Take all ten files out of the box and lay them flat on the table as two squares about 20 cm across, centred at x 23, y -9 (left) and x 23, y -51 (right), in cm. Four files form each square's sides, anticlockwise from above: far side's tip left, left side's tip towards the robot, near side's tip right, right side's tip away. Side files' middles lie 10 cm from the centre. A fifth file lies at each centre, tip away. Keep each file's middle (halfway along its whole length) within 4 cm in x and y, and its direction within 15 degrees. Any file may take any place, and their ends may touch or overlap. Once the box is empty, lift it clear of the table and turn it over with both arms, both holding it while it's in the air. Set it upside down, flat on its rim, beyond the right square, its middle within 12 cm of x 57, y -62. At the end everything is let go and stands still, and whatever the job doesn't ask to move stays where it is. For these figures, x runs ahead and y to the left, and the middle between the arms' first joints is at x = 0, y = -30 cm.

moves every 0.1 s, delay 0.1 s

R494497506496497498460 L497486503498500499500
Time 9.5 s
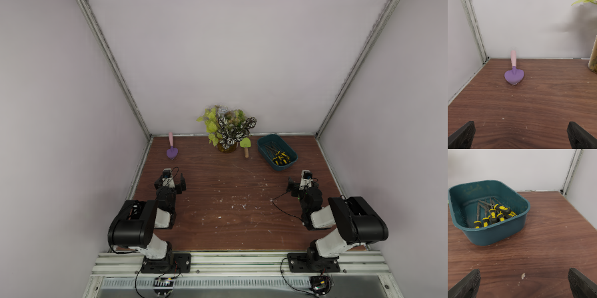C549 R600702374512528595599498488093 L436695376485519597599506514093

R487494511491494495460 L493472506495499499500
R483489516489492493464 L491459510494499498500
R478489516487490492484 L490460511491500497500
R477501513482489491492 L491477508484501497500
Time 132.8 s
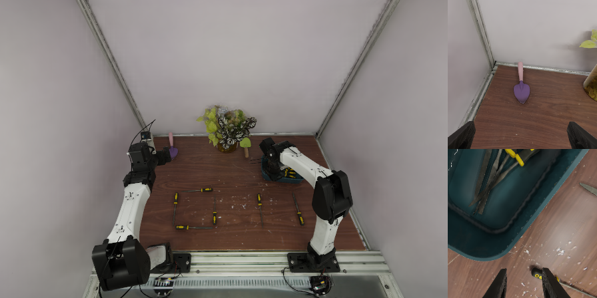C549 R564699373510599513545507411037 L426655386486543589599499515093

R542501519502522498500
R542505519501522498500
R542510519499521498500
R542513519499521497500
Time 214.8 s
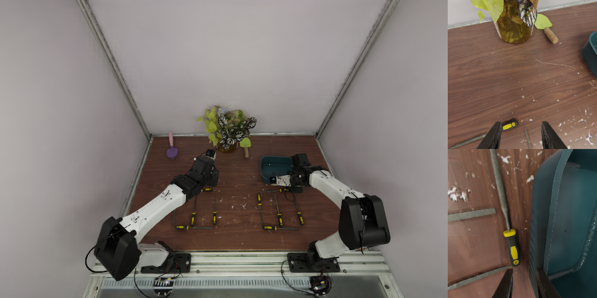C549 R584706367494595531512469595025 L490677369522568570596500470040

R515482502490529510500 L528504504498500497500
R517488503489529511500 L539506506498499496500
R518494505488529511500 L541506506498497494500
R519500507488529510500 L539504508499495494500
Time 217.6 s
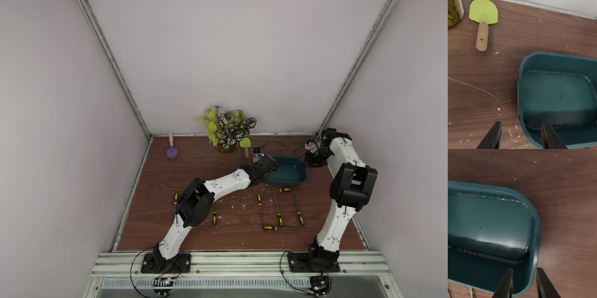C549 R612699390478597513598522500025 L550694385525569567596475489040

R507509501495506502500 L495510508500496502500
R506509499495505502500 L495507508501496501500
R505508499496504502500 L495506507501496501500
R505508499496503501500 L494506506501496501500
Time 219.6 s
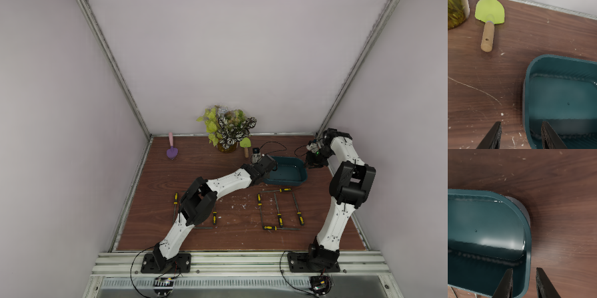C549 R614701390477597510597524492025 L549697387521570569597477494040

R501514498500501500505 L508515510500501500489
R500520498 L511523514500501500495
R500522498 L511528516
R501515501 L507519512
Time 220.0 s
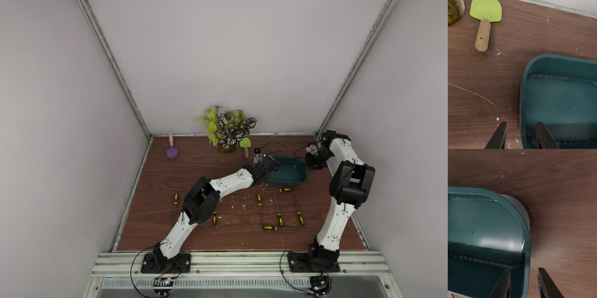C549 R613705390476597509597524492029 L552701390521570568597477494030

R500513503 L507513513
R499514502 L508507513502502498500
R499515500 L509506513502503497500
R499515500 L507510512501503498500
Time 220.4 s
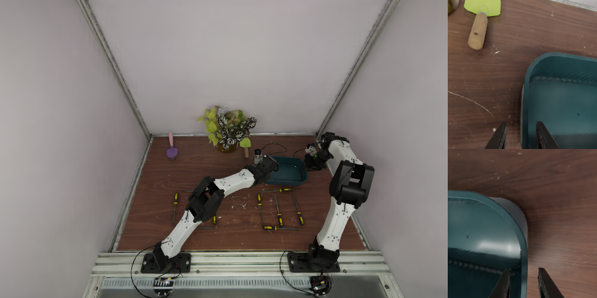C549 R613708390477597511597524492029 L553706393520570569597478494030

R499513500 L506510510
R498514500 L507509510
R498513499 L506506508
R498513499 L506506508
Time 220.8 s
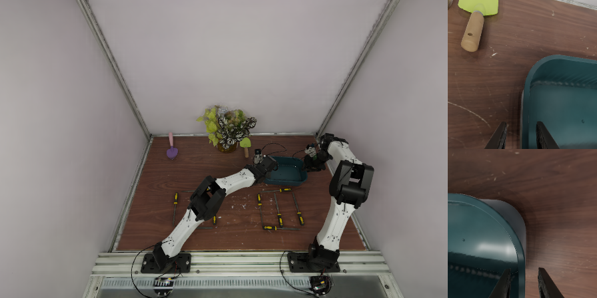C549 R614709391477597511597524492029 L554709395521570569597478494030

R497513498 L505507508
R497514498499501500500 L505508509
R497512498 L504507507
R497510498 L504505505
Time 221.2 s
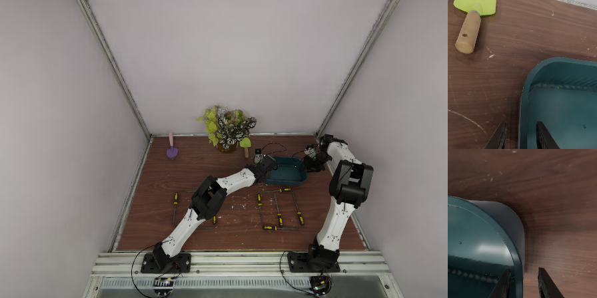C549 R614711391477597512597524491029 L554710397521570569597477493030

R497508499 L504503504
R497508498 L504501503
R497507498 L503502503
R497508497 L503503503
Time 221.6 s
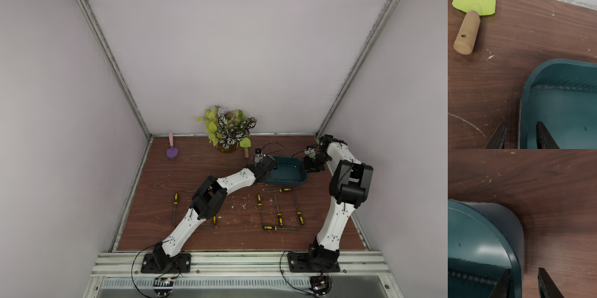C549 R614712391477597512597524490029 L555711397521570569597477493030

R497507497 L502503502
R497505498 L501503501
R498501500
hold
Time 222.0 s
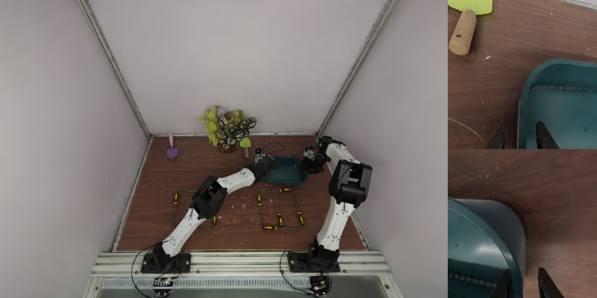C549 R613714390477597511597524490029 L555711398523569568597476492030

hold
hold
L499502499
L499502499
L499502499
L499502499
L499502499
L499502499
L499502499
L499502499
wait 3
R500500500500500500478 L499501500500500501470
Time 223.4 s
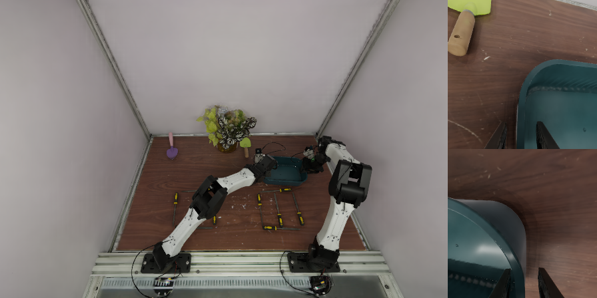C549 R613714390477597511597524491029 L556711398523569569597476491030

R498499500500500500478 L499501500500500501470
R498499500500500500489 L499501500500500501489
R499499501 L498501500500500501495
L498501500500500501495
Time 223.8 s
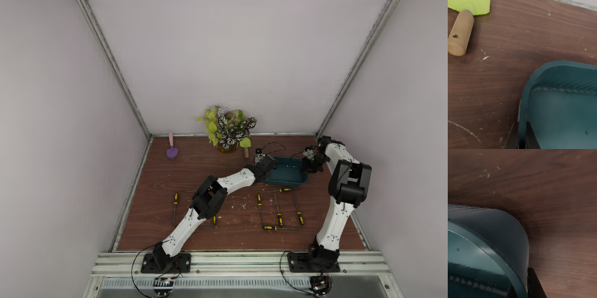C549 R612714390477597510597524490007 L556711398524569569597476491005

L498501500500500501495
R498495498499499501500 L499495501
R497490494498499501500 L501488502501500499495
R498482494 L504476505506500497495
R498475494499498501500 L507463508512500494495
R498467494 L508453509519501493495
R498464491501497502500 L508444509526502493495
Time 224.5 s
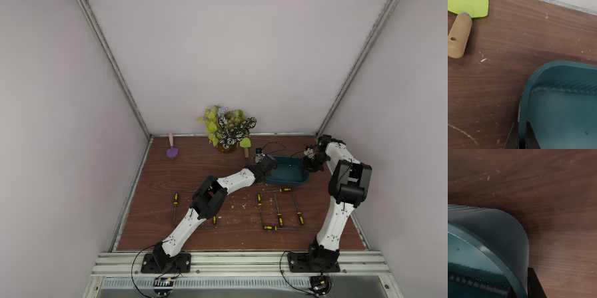C549 R613712391479597510597522489007 L557710399525567570596474490005

R499461488502499501500 L508437511529503493495
R501458488503500501500 L510433512531504492495
R503454488505501500500 L512429513532506491495
R503453487505502500500 L513427513533507490495
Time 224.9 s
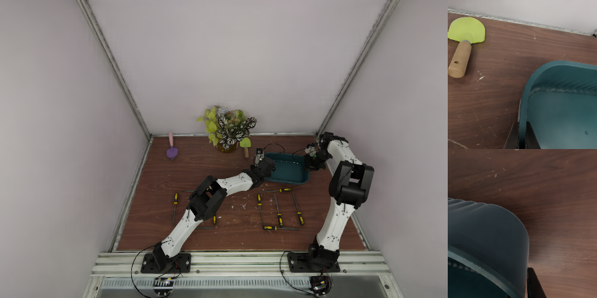C549 R613706390479597510597522490007 L557705400529552580595475481005

R503455484504503500500 L513428511533508489495
R503457484504504499500 L513428510533508489495
R503459484503504499500 L513429508532509488495
R503461486504504499500 L513429506532509487495
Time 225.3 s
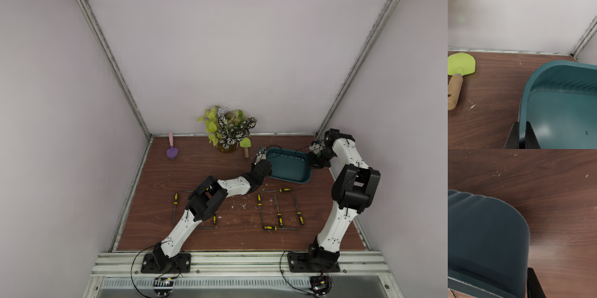C549 R615698387482597513597520488006 L559698402537533587593477470005

R504463488503504498500 L512434505531509486495
R504466489503504497500 L511440503531509485495
R504470491503503496500 L510447501529507485495
R504473492503502496500 L508452498527506486495
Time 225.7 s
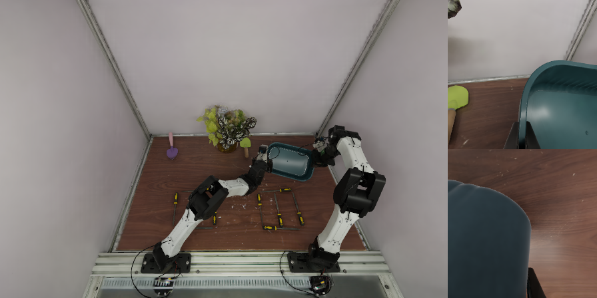C549 R615690385484597516597518487006 L561688405543511590590483459005

R504474494503502496500 L506455496524505487495
R504474497504501496500 L504457495523504488495
R504475500505501496500 L504462496519504491495
R504476502506501496500 L505467497516504493495
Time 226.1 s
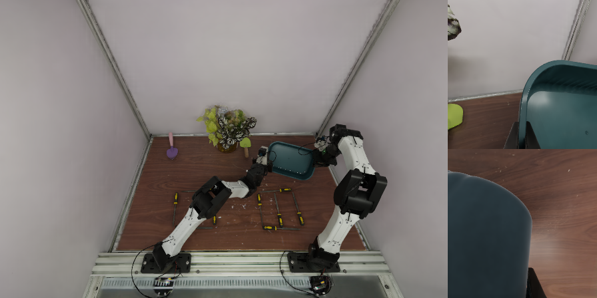C549 R616687383486598514598516487007 L562685405545493589588485454005

R505477503506502497500 L506471497513505494495
R505478503506502497500 L506473497511505495495
R504479503506502497500 L506474496509505495495
R505481503506502497500 L506475496508505495495
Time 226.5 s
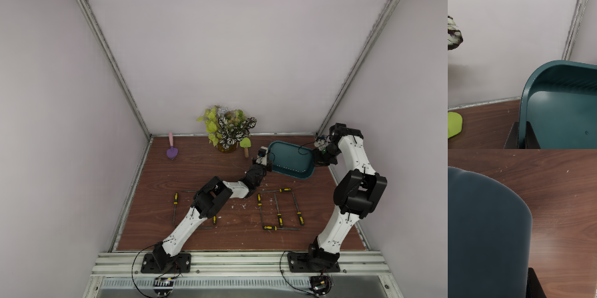C549 R616686382487598514598515488006 L562684406545487588587487453005

R505481503506502498500 L507477496508505495495
R505481503506502497500 L507477496507505495495
R505483503506502498500 L506477496507504496495
R503487503505502499500 L506481495506504497495
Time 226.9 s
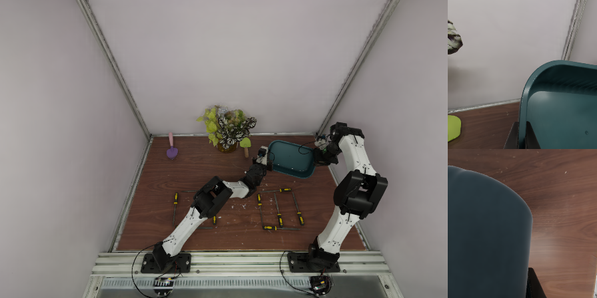C549 R616684382488598516598514488006 L562682406546484588587487452005

R502494503503502499500 L505487495504504498495
R501499504 L504492496503503499495
R501502504 L504495496502503499495
R502502504 L503496497
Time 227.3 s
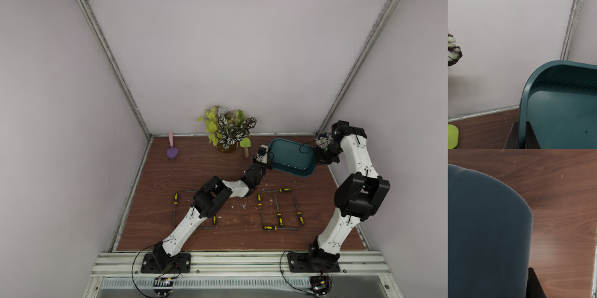C549 R616681382489598518598513488006 L562679406546481587586487451005

R503502504 L503497497
R503502504 L503497497
R503501504 L503497497
R502501504 L503498497
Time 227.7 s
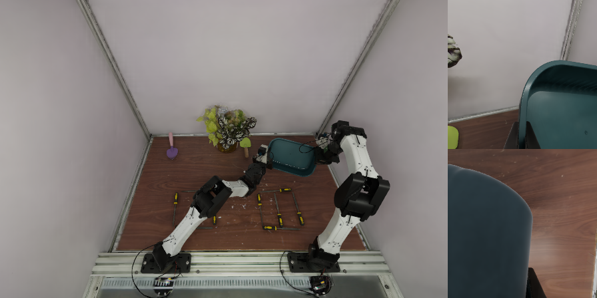C549 R616681382489598518598513487006 L562678406547480586586488451005

R502502504 L503498497
R502502504 L503498497
R502502504 L503498497
R502501503 L503498497
R502502503 L503499498
R502502503 L502499498
R502502503 L502499498
R502501503 L502499498500501499509
R502501503 L502499498
R501501503 L502499498
R500502501 L502501499
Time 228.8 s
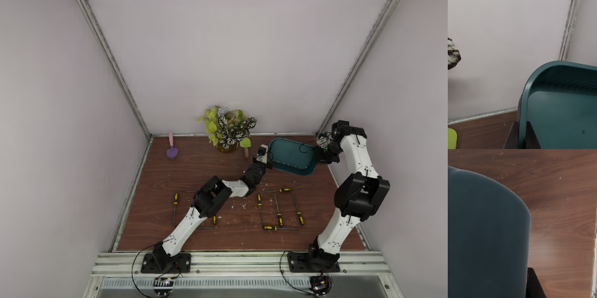C549 R616681383490598519598513487006 L562677406547479586586488450006

L502501499
R499502500 L501502499
R499502500 L501502499
L501502499499500500509
L501501499
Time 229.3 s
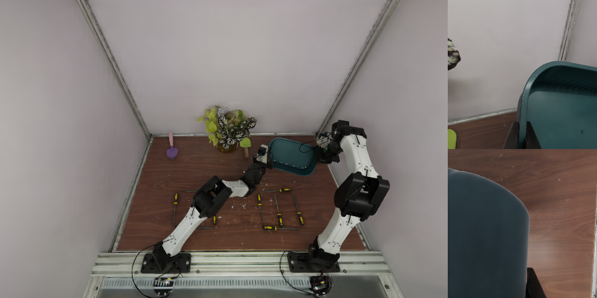C549 R617681383490598520598512487006 L562677406547478585586488450006

R498500498
R497500498
R497499498
R497499498
R497499498
R497500498
R497500498
R497500498
R497500498
R497500498
R497500498
R497500498
R498500498
R498500498
R498500498
R498500498
R498500498
R498500498
R501498506507499499494 L500504501498500503500
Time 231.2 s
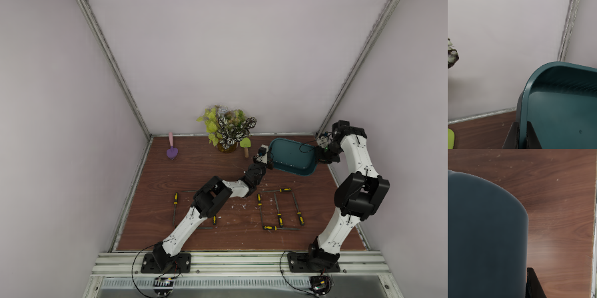C549 R617681383491598520598512486006 L563677405548479585585487449007

R504495515515499496494 L500506501497501505500
R504493518521500494494 L500508501497501507500
R505486521527500491495 L499506500497502507500
R505480522532499489495 L499503500497503508500
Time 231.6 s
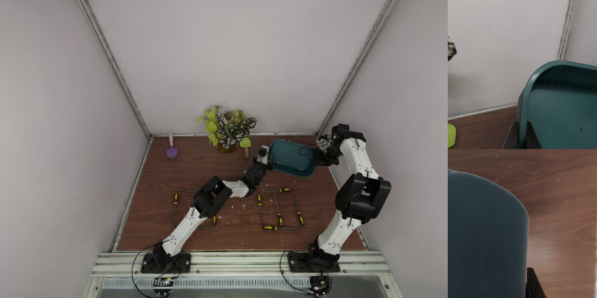C549 R617685383492597524598512486006 L563680405549482586585489449006

R505478524535499488495 L498504499497503509500
R505477525537499487495 L498505501497503511500
R505476526538499487495 L497507502496503512500
R505475530539499487495 L497510506496502513500
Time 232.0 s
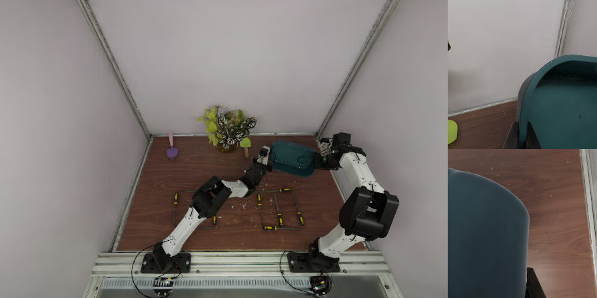C549 R618686382498591542599508488006 L564682404551487585585492448006

R505473534539499486495 L497511509496501513500
R505470539540498486495 L497511514496500513500
R505466542541498486495 L497509519496499513500
R506461545542498486495 L498507523497498513500
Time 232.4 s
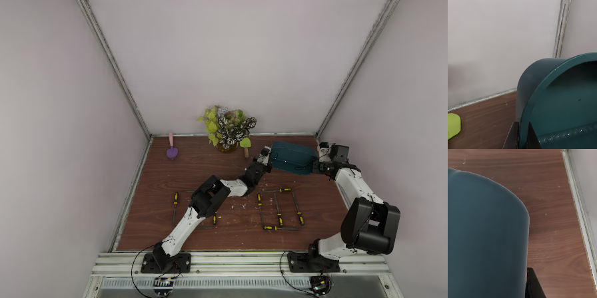C549 R619689385506576565600501490006 L564686406554497584584499446006

R507459545543498486495 L499508525497497512500
R507460544542498486495 L500512527497497512500
R507465543541499486495 L500519528497496512500
R506472540539498486495 L500526529497495512500
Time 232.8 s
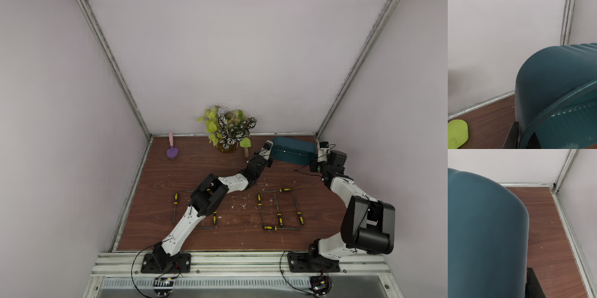C549 R621687395510552585600495492006 L565684412552502586585506448007

R505473536538499487495 L500527529498495511500
R504473532538499487495 L500523528499494509500
R503472529537499487495 L499519527501494508500
R502479524533499488495 L499517524502494507500
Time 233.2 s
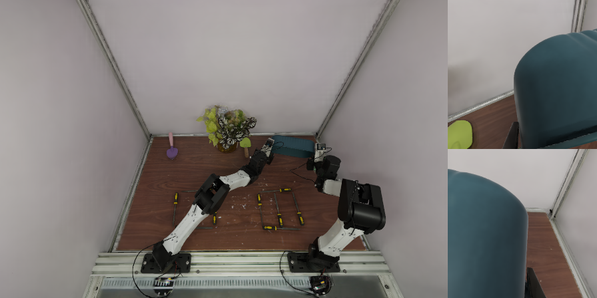C549 R623691405511529595599490492006 L566689421547507588587512452007

R501487519528499490495 L499516522502494505500
R501495515520500492495 L499515518503496502500
R500499513513500494495 L499511516504497499500
R499492509510500495495 L498503511504497498500
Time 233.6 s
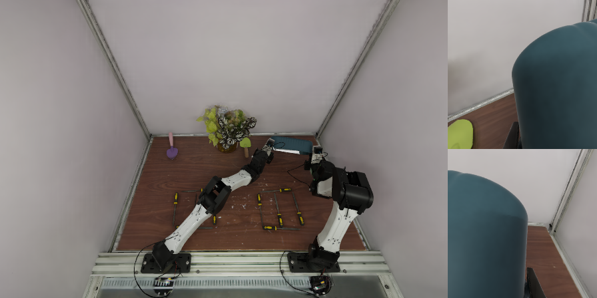C549 R624697411511513599599487491006 L567696426543509590588517456006

R498493506509500495495 L497503509503498497500
R497498503508500496495 L496506506503498498500
R497504502507500496495 L496511506503498498500
R498506501506500496495 L497513505503498498500
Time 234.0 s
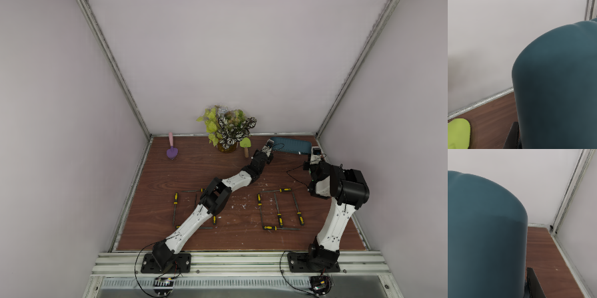C549 R624700413510511599599486491006 L567700427543508590588517456006

R498500501506501496495 L496506505503498498500
R498496501506501496495 L496502505503498497500
R497498501505501497495 L496503504503498498500
R497500501504501497495 L496505505503498498500
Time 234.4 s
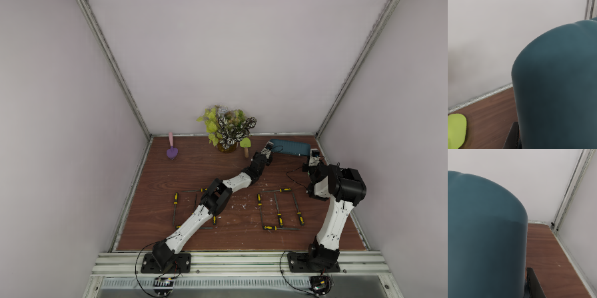C549 R624703413510510599599486491006 L567703428543508590588518456006

R497503500503501497495 L496507504
R498506500 L496509504
R498509499500501498495 L496511503500499499500
R497509499 L496511504
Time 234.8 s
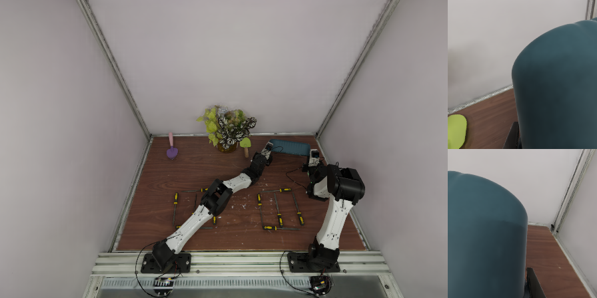C549 R624703413510507599599485491006 L567704428542506590589518457006

R498509499 L497511503
R498509499 L497511503
R498509499 L497511503
R498509499 L497510503
R498509498 L497511503
R498509498 L496511503
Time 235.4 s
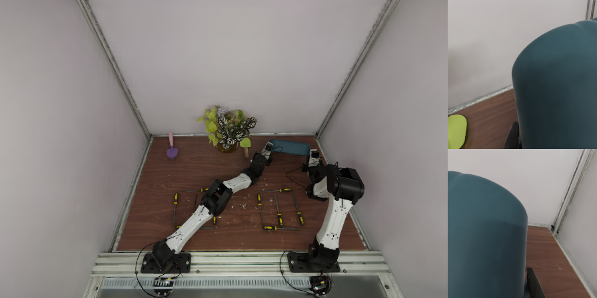C549 R624703414510506599599485491006 L567704428542505590589517457006

R498508498 L496510503
R498508498 L497509502
R498508498497501499495 L497509502
R499509498497501500495 L497509502
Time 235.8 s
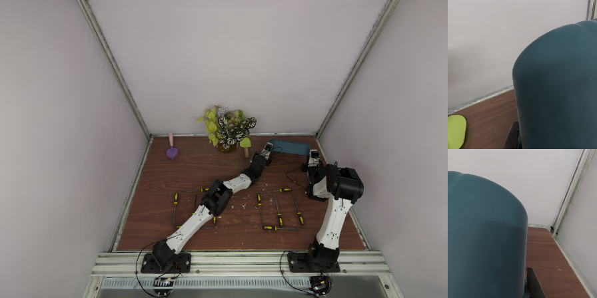C549 R624703414510505599598484491006 L567704428542504591589517458006

R499509498497501500495 L498508501
R500509498497500500495 L498508501
R500509498497500500495 L499508500
R500509498497500500495 L499507500
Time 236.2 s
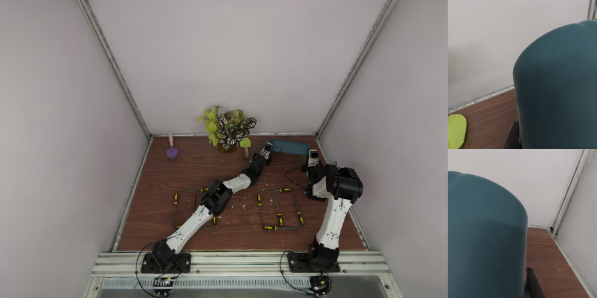C549 R623703414511504599598484490006 L567704428542504591589516458006

R500509499497500500495 L499507500
R500509499497500500495 L499507500
R500508499497500500495 L499507500
R500508499497500500495 L499507500
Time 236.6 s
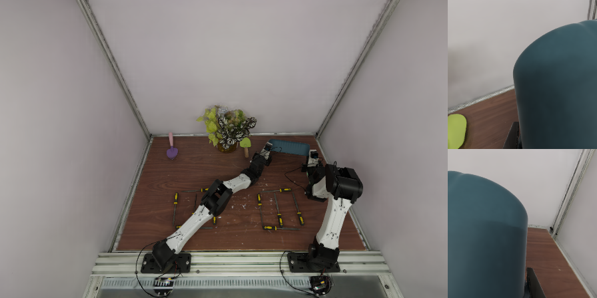C549 R623703414511504599598484490006 L567704428542504591589516458006

R500508499497500500495 L499507500
R500508499497500500495 L499507500
R500507499497500500495 L499507500
R500506499 L499507500
R500506499 L499507500
R500506499 L499506500
R500506499 L499505500
R500506499 L499505500499500502540
R500506499 L499505500499500502540
R500505500 L498494502503499499540
R501502500 L499472504507498495530
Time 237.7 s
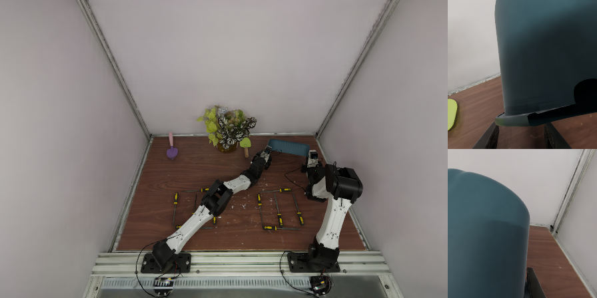C549 R623704413511506599598483490006 L567714427543514589587517455050

L499470504508498495521
L499471504507498496506
L499472504507498496500
L499473504507498496500
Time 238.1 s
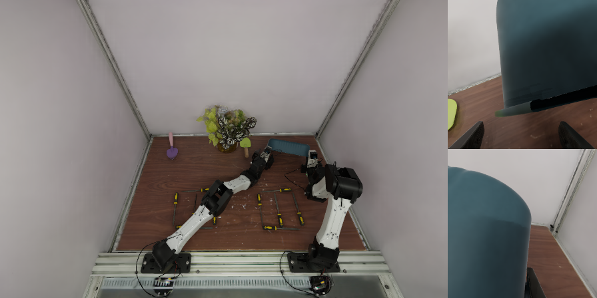C549 R623705413511506599598483490006 L567713427543513589588517455075

L499474504506498496500
L499476503505498496500
L499482502503498497500
L498482499501496495500
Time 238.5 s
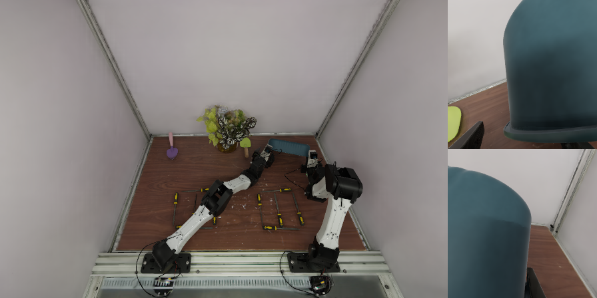C549 R623705413511506599598483490006 L567710428543509590588518456075

L498478495499493492500
L497473489499491490500
L496468484499489488500
L494465482500488486500
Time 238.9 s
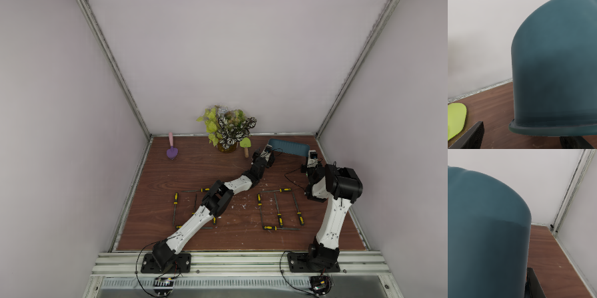C549 R623705413511506599598483490006 L566708426538507592591514462075

L492464484501488484500
L491473491501491487500
L491483497500494492500
L491490501499496495500
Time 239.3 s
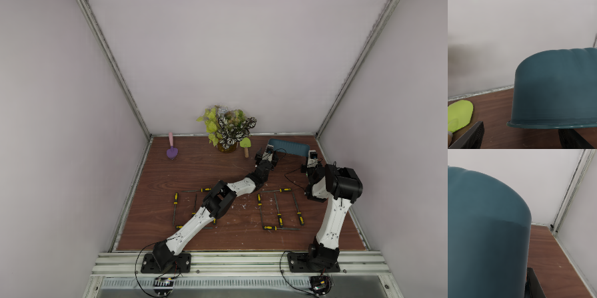C549 R623705413511506599598483490006 L567700421530502595595505470075

L493493501499497497500
L494492501
L495491501
L497492501
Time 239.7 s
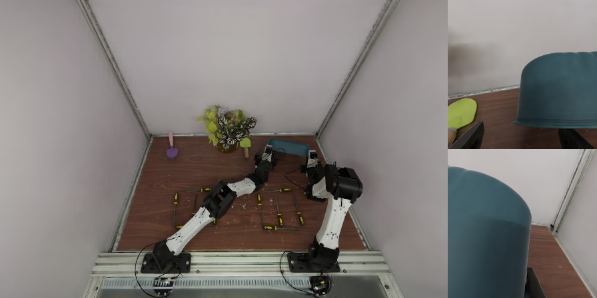C549 R623705413511506599598483490006 L565700421527501596596502473075

L499493501
L500497500
hold
L500504500
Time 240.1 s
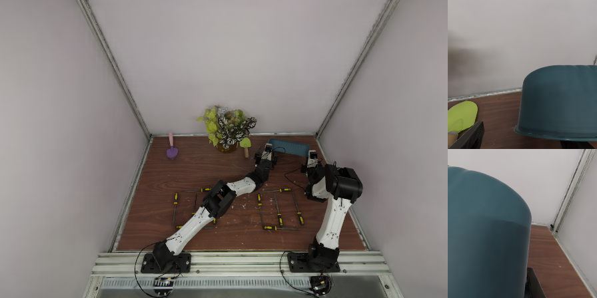C549 R623705413511506599598483490006 L565697421527500596596500473075

L500504500
L500504500
L500504500
L500504500
L500503500
L500503500
L500503500
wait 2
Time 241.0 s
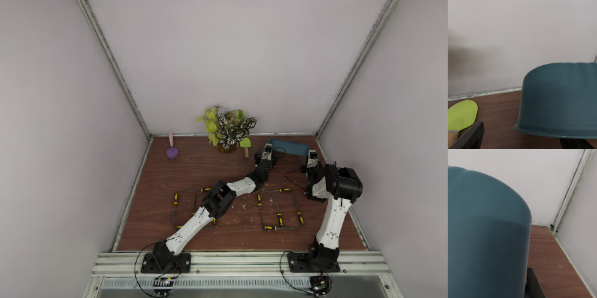C549 R623705413511506599598483490006 L565698421527501596596500473075

hold
R501500500500500501540
R501500500500500501540
R501492501503500501540
R503471504511501500532
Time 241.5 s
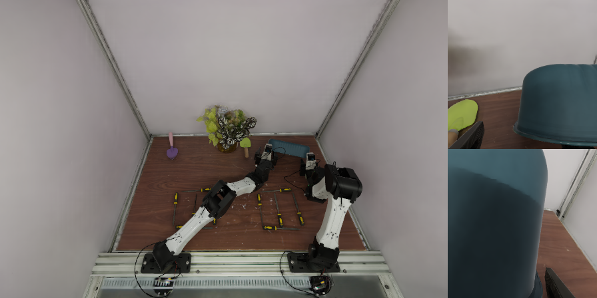C549 R623713412510517598598483493044 L565698421527501596596501473075

R504465506514501499525
R504464506514501499510
R504465506513501499500
R503468505512501499500
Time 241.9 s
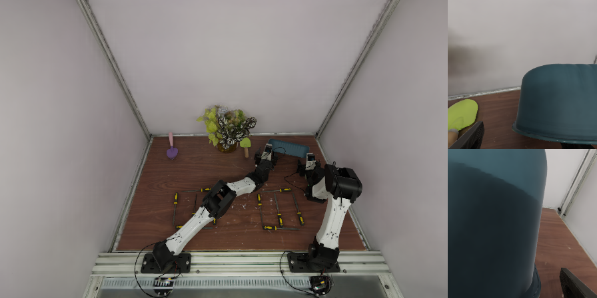C549 R622714412510518598598484493075 L565698421527501596596501473075

R503473504510501498500
R499475497508504501500
R495478492506508505500
R491478485503510508500
